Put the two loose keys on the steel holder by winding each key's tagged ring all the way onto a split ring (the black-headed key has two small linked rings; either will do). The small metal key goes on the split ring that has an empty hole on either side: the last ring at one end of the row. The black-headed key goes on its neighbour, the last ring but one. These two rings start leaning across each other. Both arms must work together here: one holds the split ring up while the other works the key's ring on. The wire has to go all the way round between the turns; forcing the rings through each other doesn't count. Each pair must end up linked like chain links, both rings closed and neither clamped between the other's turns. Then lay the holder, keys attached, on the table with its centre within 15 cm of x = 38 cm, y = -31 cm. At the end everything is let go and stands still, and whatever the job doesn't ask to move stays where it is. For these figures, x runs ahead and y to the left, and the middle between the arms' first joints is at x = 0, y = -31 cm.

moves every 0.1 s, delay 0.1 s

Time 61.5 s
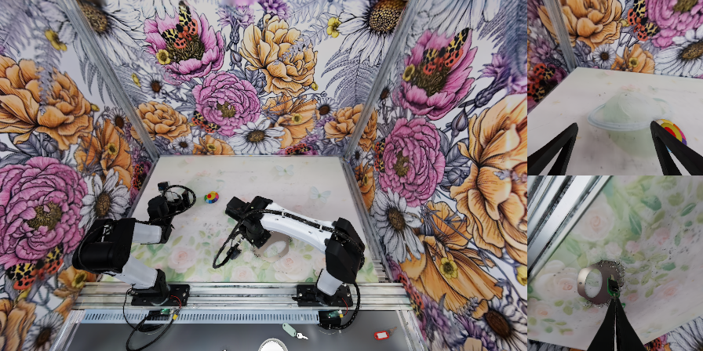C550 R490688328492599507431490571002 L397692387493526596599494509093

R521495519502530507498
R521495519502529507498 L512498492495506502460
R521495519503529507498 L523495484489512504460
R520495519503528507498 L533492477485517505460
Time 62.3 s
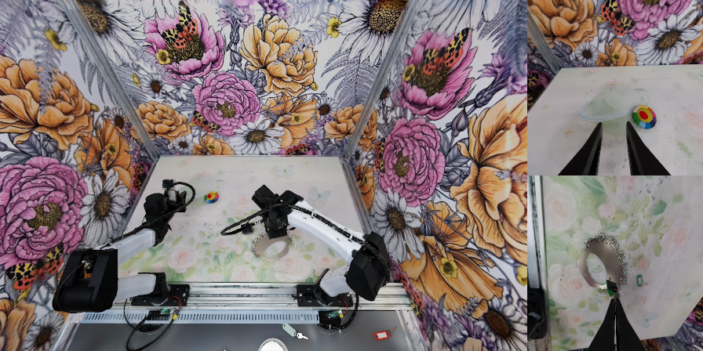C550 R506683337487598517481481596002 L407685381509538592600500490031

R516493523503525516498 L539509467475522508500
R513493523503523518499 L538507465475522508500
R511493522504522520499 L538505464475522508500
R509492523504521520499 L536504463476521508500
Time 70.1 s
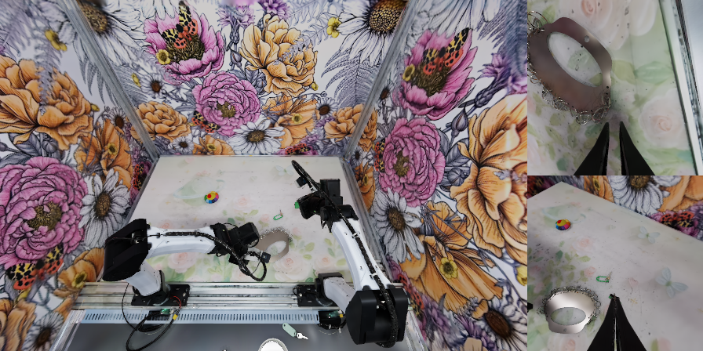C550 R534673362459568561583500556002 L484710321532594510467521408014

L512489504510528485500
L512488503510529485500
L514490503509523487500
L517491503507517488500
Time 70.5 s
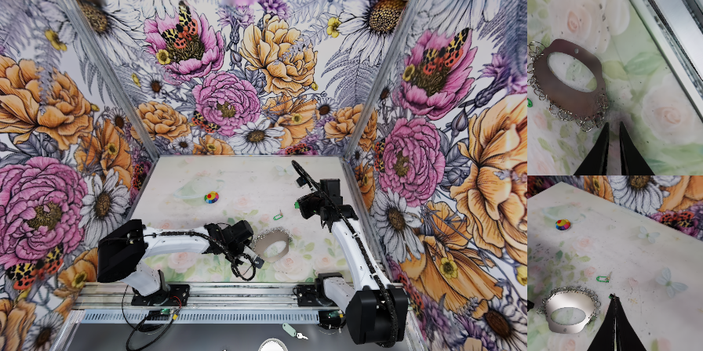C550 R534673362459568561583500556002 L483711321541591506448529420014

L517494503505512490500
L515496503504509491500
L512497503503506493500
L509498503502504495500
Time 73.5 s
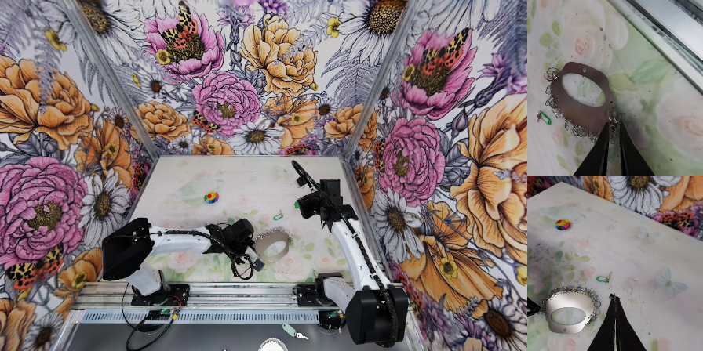C550 R534673362459568561583500556002 L489712322551586504440539430014

L500502498
hold
hold
L499502501501499500486
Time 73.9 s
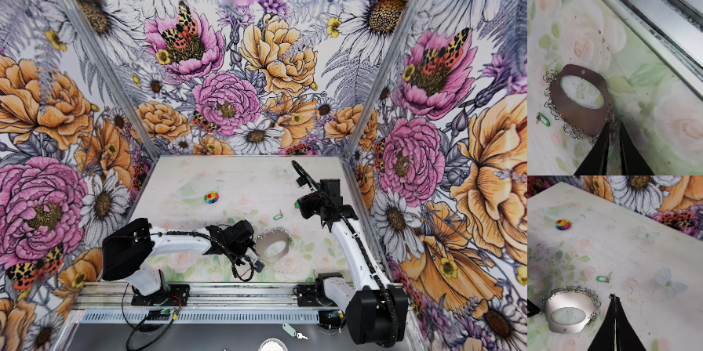C550 R534673362459568561583500556002 L489712321551586503440538430014

L499502501501499500486
hold
hold
hold
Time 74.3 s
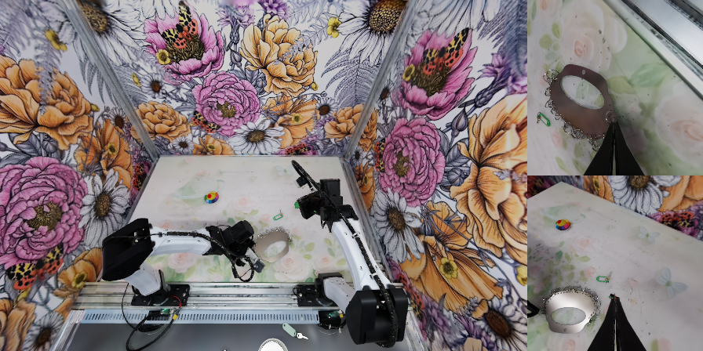C550 R534673362459568561583500556002 L489712321552586504441539430003

hold
hold
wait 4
L500489500
L501478500499499500498
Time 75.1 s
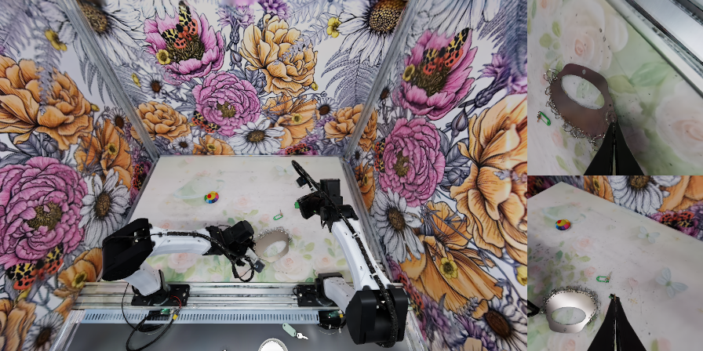C550 R534673362459568561583500556002 L489712321552586505441539429003

L504468501496497496498
L508459504494494491498
L514456506492491485498
L517456508490489481498
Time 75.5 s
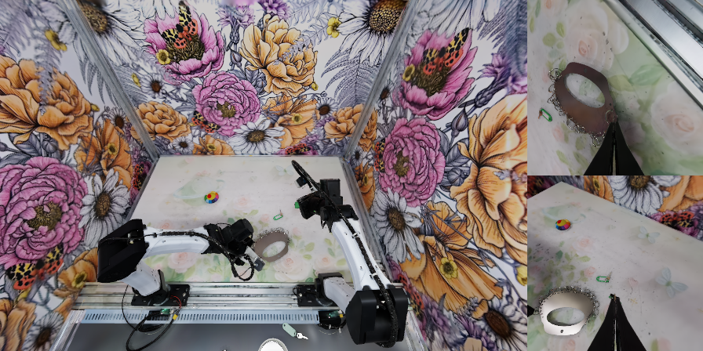C550 R534673362459568561583500556002 L489707321552585504445537425003

L520456510488487478498
L523453511487486475498
L524451511487485473498
L522452511487485473498
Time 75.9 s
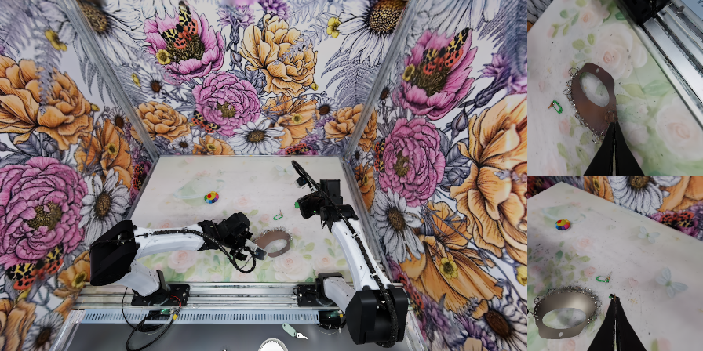C550 R534673362459568561583500556002 L491701324562578503461534415003

L517454511487485473498
L514454513487485473498
L510453515488486473498
L509452516489486473498
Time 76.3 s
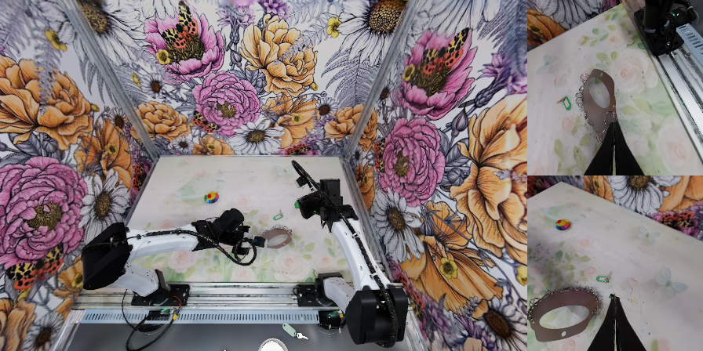C550 R534673362459568561583500556002 L494694326574567505482527405002

L508451516489486472498
L507451516490486472498
L506449517490486472498
L505447518490486471498
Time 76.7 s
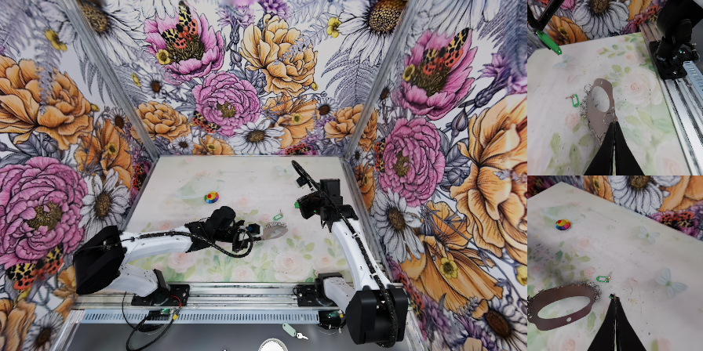C550 R534673362459568561583500556001 L493688330584554511503515401002

L504446519491485471498
L502447519491485471498
L499449520492485471498
L496451522492484471498
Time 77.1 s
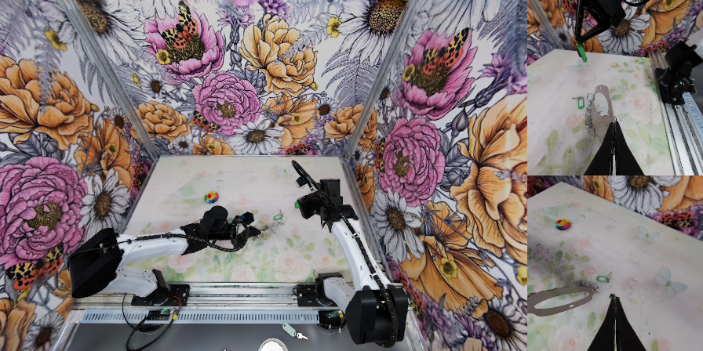C550 R534673362459568561583500556001 L493682334590539519521498402002

L492455524493483472498
L490456524493483472498
L489456524495484473498
L490457522496485474498
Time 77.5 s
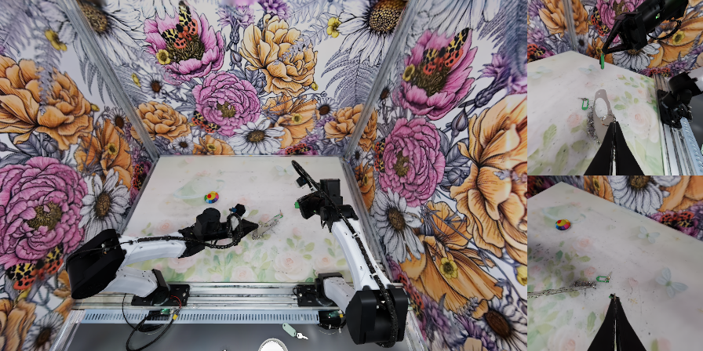C550 R534673362459568561583500556001 L491679339592527529535480409002

L491458520498487477498
L494462515501491481498
L494465514502492484498
L494468513502492485498
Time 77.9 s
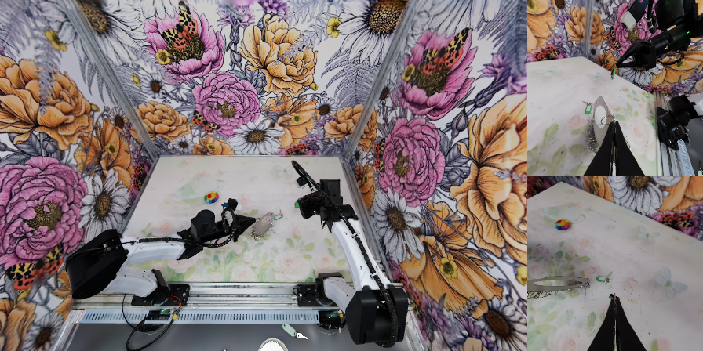C550 R534673362459568561583500556001 L488675342591517538542467415002

L493471513502492485498
L492471514501492485498
L492471514501492485498
L494473513503493487498
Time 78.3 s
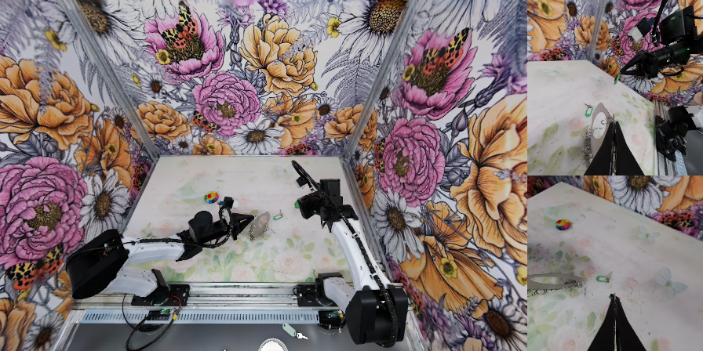C550 R534673362459568561583500556001 L487673344589513544545460420002

L496474510505495490498
L497476508506496492498
L498476506506497492498
L498476506507498493498
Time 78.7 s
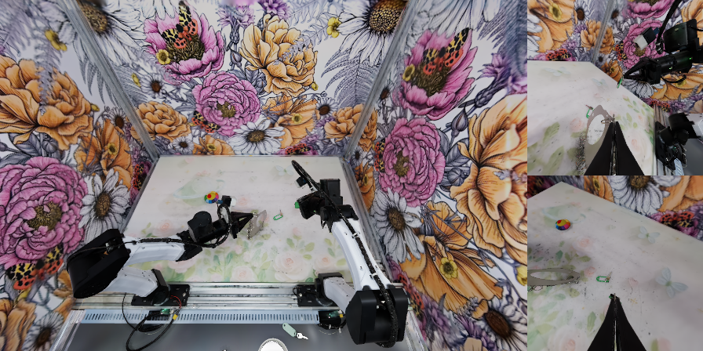C550 R534673362459568561583500556001 L486673346588511547546456423002

L499476505507499493498
L499478504506499494498
L500482503505499495498
L500486502504500496498
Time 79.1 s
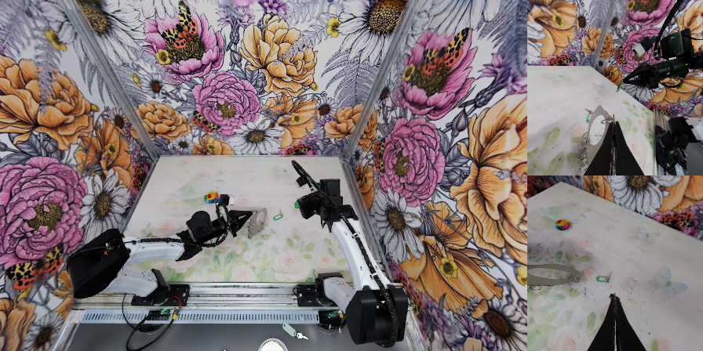C550 R534673362459568561583500556001 L486670347587506548546457423002

L500489501503500497498
L501492501
L501495500
L501497500
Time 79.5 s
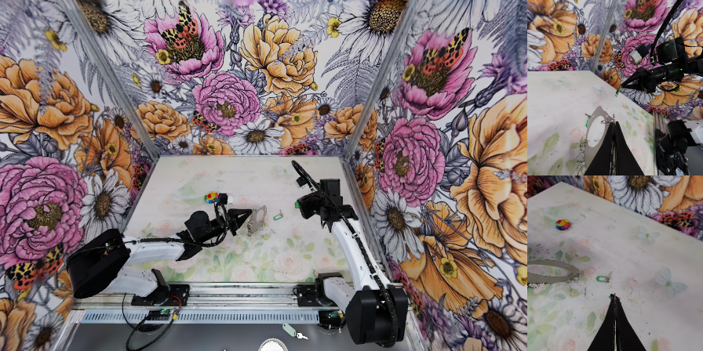C550 R534673362459568561583500556001 L485668347587503549545457422002

L501497500
L501498500
hold
hold
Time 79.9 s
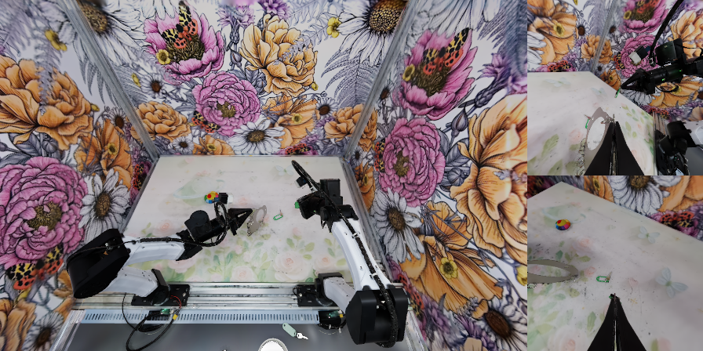C550 R534673362459568561583500556001 L486667348587502549545457421002

hold
hold
hold
hold
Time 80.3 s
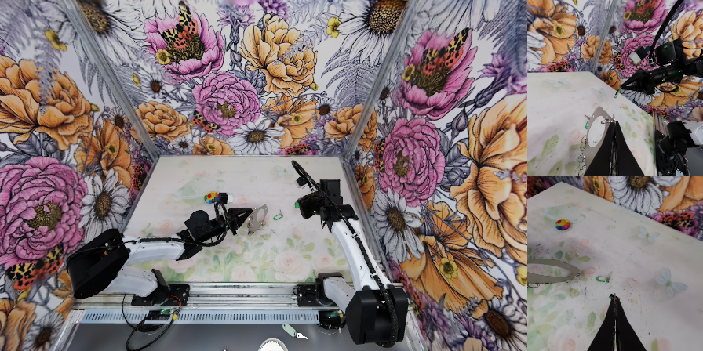C550 R534673362459568561583500556001 L486667348587502549545457421002

hold
hold
hold
hold
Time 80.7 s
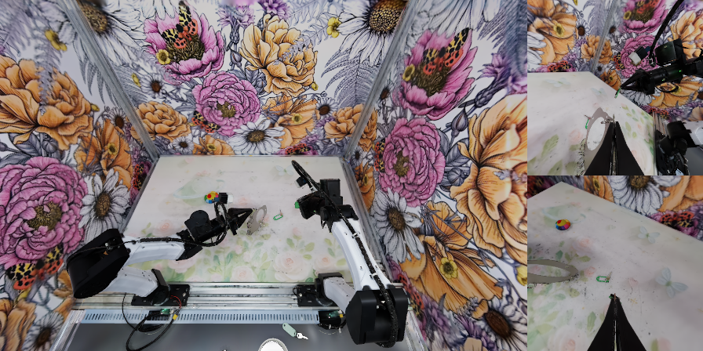C550 R534673362459568561583500556001 L486667348587502549545457421002

hold
hold
hold
hold
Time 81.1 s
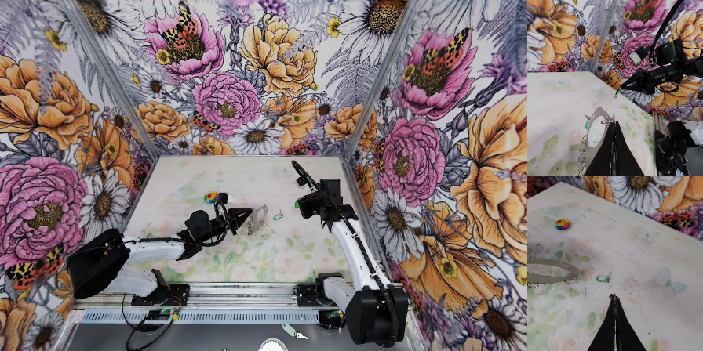C550 R534673362459568561583500556001 L486667348587502549545457421002

hold
hold
hold
hold
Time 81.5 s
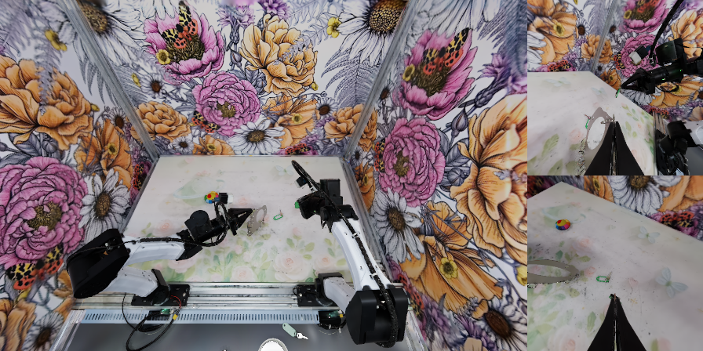C550 R534673362459568561583500556001 L486667348587502549545457422002

hold
hold
hold
hold
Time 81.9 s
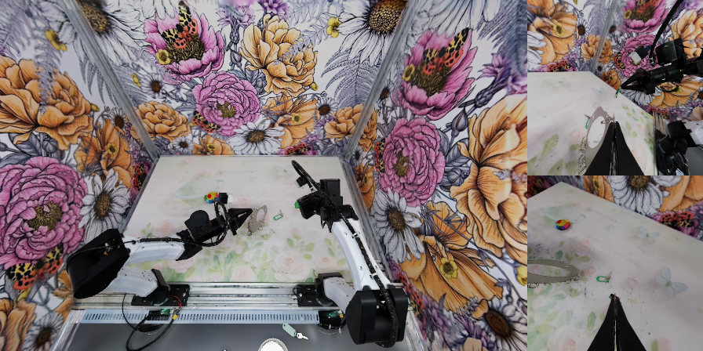C550 R534673362459568561583500556001 L486667348587502549545457422002

hold
hold
hold
hold
hold
